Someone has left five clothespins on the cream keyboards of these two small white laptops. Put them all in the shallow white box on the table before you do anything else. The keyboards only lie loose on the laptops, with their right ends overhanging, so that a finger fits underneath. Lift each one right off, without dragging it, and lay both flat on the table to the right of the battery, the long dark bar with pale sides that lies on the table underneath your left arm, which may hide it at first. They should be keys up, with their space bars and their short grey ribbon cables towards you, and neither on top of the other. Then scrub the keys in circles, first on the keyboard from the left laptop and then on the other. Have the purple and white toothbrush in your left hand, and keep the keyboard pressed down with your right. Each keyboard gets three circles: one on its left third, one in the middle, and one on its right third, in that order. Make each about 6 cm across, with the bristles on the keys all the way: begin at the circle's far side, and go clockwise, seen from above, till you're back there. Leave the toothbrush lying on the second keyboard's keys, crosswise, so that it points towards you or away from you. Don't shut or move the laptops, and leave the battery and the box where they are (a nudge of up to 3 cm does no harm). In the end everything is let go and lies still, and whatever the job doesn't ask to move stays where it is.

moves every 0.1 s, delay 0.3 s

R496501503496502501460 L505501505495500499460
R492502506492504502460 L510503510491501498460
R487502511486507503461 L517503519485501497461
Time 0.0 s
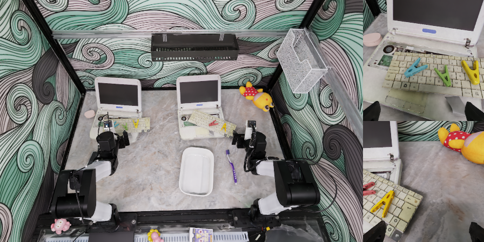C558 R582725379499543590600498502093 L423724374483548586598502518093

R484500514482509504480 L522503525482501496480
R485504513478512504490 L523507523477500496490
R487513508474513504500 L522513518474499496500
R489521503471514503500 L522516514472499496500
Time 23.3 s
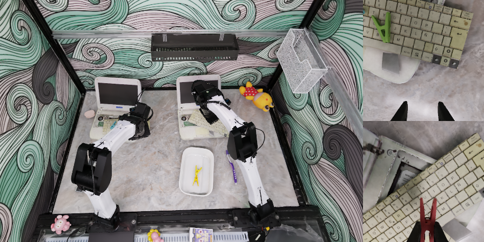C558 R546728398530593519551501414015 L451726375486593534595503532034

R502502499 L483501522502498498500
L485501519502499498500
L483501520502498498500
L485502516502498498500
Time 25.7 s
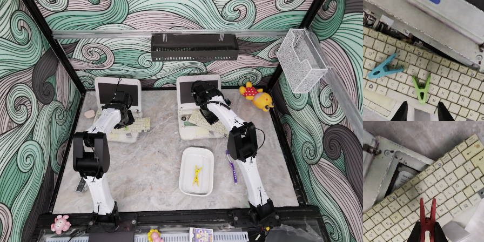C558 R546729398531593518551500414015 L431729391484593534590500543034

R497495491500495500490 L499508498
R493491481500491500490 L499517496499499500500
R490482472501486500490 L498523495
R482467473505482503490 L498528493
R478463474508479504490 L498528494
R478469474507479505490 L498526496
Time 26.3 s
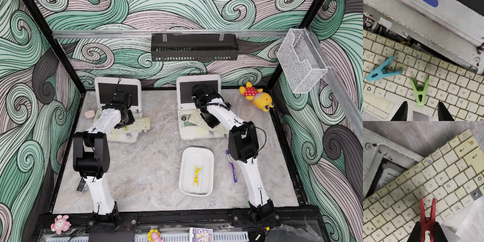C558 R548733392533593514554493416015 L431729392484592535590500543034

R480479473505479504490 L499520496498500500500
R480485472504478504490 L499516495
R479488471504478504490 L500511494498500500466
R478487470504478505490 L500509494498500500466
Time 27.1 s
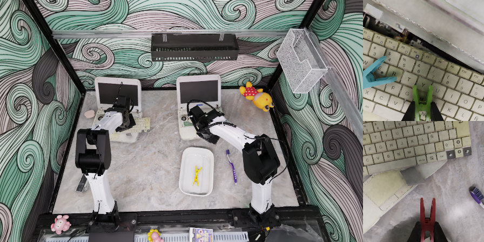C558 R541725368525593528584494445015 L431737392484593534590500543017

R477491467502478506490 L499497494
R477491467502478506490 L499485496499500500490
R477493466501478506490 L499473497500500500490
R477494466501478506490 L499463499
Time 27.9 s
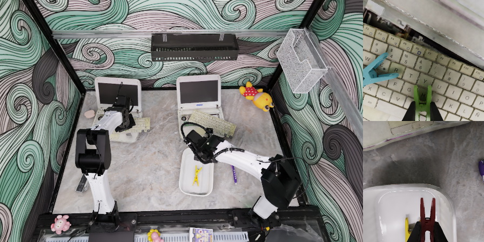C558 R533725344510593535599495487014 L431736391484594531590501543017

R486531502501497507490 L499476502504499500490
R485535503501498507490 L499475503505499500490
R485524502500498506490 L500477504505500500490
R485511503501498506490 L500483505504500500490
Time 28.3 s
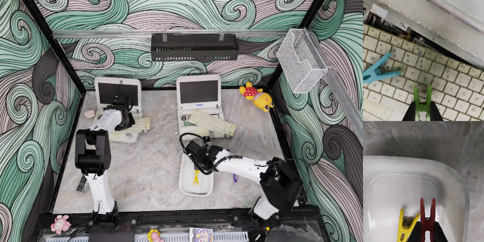C558 R532733339507593536600494496014 L431735390484594531590502543017

R485500503501498506520 L500493503
R487499501500499505520
R490500500500499504517 L499504498
R491500499499499504500 L499504499
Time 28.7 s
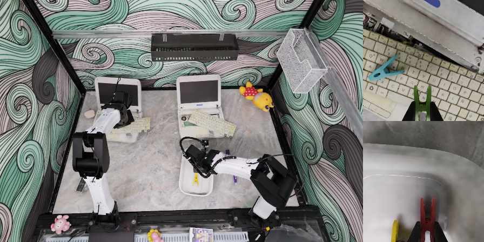C558 R532741339506593536600495496016 L431728392484592535590499543017

R492500499499499503500 L499504499
R494500499 L500504499
R496488499 L500504499
R498476500 L500504499
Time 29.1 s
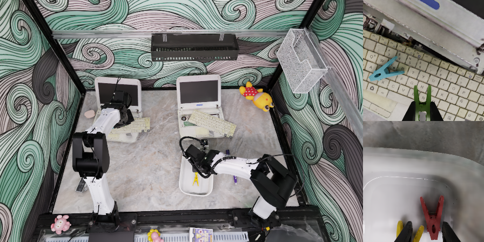C558 R530741340503593537600498497034 L431728392484592535590499543017

R499466501 L500504499
R500462501 L500504499
R502463500 L500504499
R504473499 L500504499
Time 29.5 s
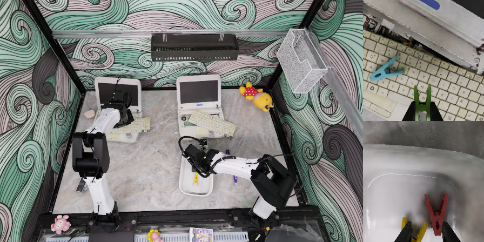C558 R529739339502594535600498498034 L431728392484592535590499543017

R505478498 L500504499
R505480498 L500503499
R504478499 L500503499
R502477500 L500503499
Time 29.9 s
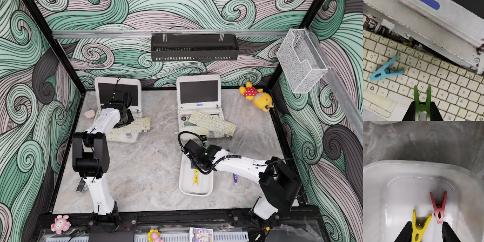C558 R527731340501593536600500498034 L431728392484592535590499543017

R502478501 L500503500
R502479501 L500502500
R502479500 L500502500
R502481500 L500502500
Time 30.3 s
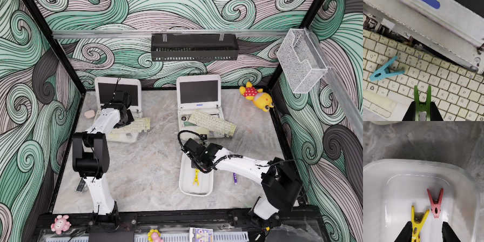C558 R528728340502594535600498498034 L431728391484592535590499543017

R502483501 L500502500
R502486501
R502487501
R501487501502500502500
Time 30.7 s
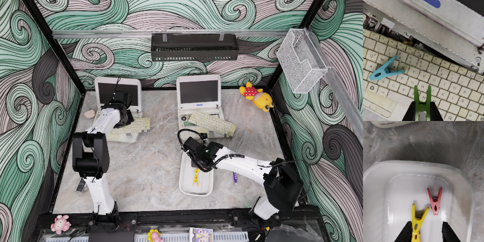C558 R528726340502594535600498498034 L431728391484592535590500543017

R501487502502500502500
R500488502502500502500
R501493502
R501498501
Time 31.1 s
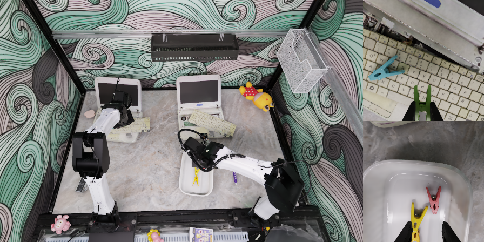C558 R528725339502594535600498498034 L431728391484592535590500543017

hold
hold
hold
R508494507501502505500 L510499493499502500490
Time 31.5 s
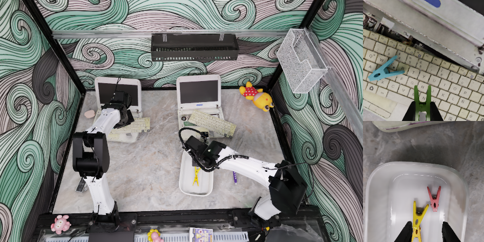C558 R528722339501593536600500498034 L431728391484592535590500543017

R514487513502504510500 L521497486499504500490
R521480519503505514500 L530494479498506500490
R523479520503505517500 L538486477500507500490
R522484521503504518500 L540476478502507499490
R522489521503503519500 L537472478503506499490
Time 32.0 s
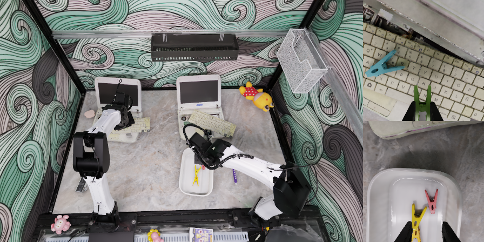C558 R531719342497593537600505495034 L432731388484594532591502542017

R521495523503503520500 L534474477502505499490
R520498524504502522500 L533479474500505499490
R518501527505502523500 L534481472499505499490
R517502528506501524500 L534481471499505499490
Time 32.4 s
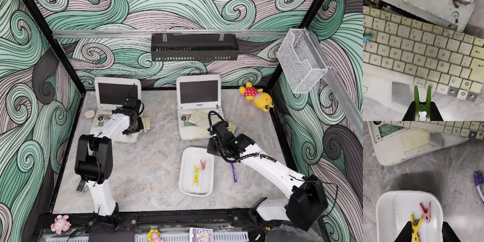C558 R542711350485589542596523485034 L445730382487594532595502532017

R515502529507501525500 L534480471500505499490
R515502530508501526500 L533480471500505499490
R514503531509501526500 L533480471500505499490
R514505531509501525500 L532481471499505499490
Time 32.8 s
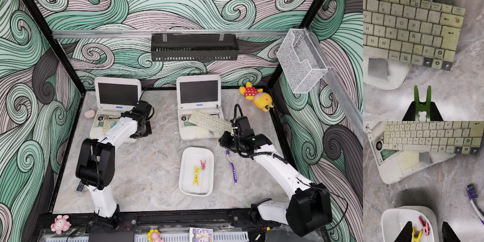C558 R553712358471584546587542477034 L457728375490595531597502524017

R514511531509500524500 L531481471499504499490
R514513530509500524500 L531482470499504499490
R514516529509501523500 L531481470499504499490
R514516528509501523500 L531480471499505499490
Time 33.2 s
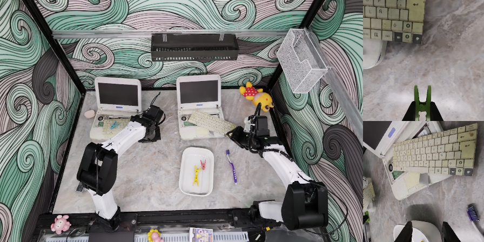C558 R562713367458573554573563472034 L468726367493595530599502515017

R513519527509501522500 L531479472500505499490
R513520525509501521500 L532477473500504498490
R512522523509501519500 L534475475501504498490
R512522521510501518500 L535475477501504497490
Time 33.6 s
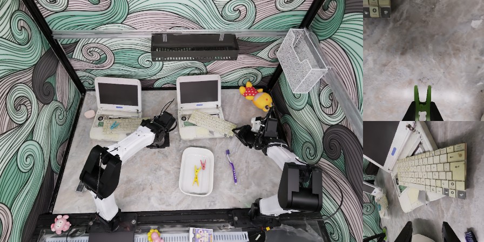C558 R570720375448561559557577471034 L479726359495596527600503507016

R508521517509501515500 L534477477501504497490
R505520512508500512500 L533482475500504498490
R500518507507499508500 L533486474499505499490
R498519503507498506500 L534489474498505499490
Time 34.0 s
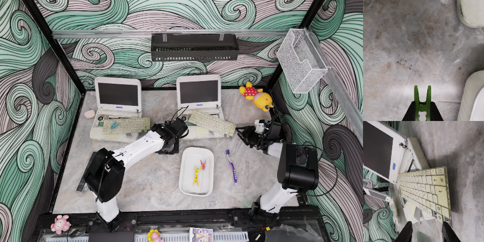C558 R576730382442550564542586471034 L491723351498597526600503499016

R497514500505498504500 L534493474497505500490
R497509498503498503500 L533496474497504500490
R497502497503498503500 L533498473496504500490
R497502497502498503500 L533499473496505499490
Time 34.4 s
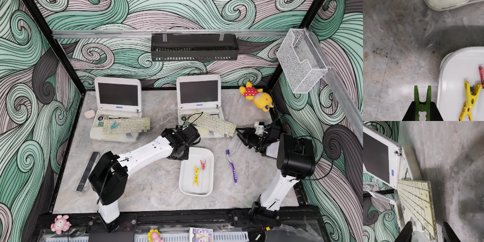C558 R578737385439543567536590474034 L502721344501597526600501491016

R497503496502499503500 L529507476497504499490
R497504495501499503500 L525515478497503499490
R497505495 L517525485497501499490
R498504497 L511533491
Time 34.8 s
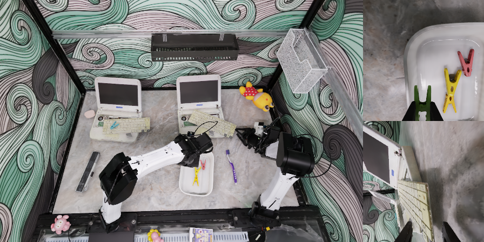C558 R578737386439542567535591476034 L513723337502597524599502483016

R499502499 L505537494
L505538495
L507524497499499497490
L509510498500499496490
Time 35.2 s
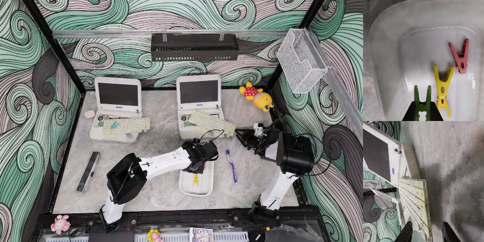C558 R577738385438540567533591477034 L517732333502597522598503481016

L508499498500499496518
L506496497499499497518
L503497495499499498515
L502497494
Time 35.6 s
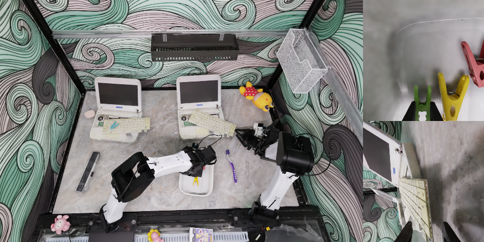C558 R577738385437539567533592478034 L517741333502598522598503481017

L502497495
L501497495
L501485497
L500473498
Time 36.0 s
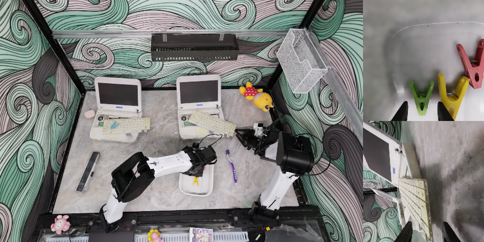C558 R577738385437539567533592477034 L518741333503597522598501482033

L500463500
L502456501
L503456502502501497500
L501467501
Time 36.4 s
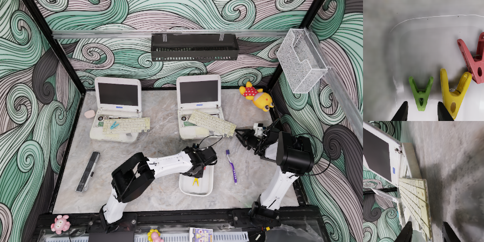C558 R577738385437539567533592477034 L517740331502598520598502482033

L499473500
L499477500
L500476501
L501475501
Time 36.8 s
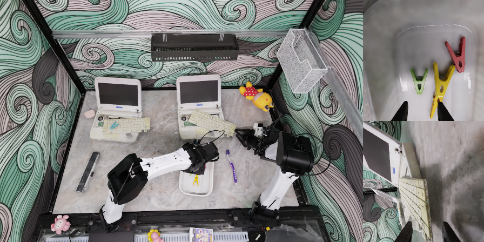C558 R577738385437539567533592477034 L518731332504598521598500482033

L502475502
L502474502
L502474502
L502477502
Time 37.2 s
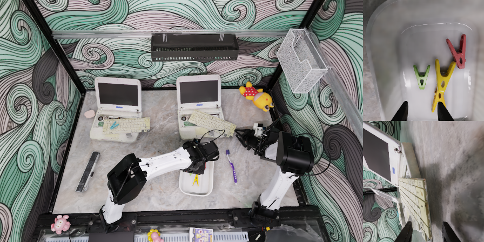C558 R577738384437539567533592477034 L518728332502598520598501482033

L502480502
L502482502
L502483502
L502484502
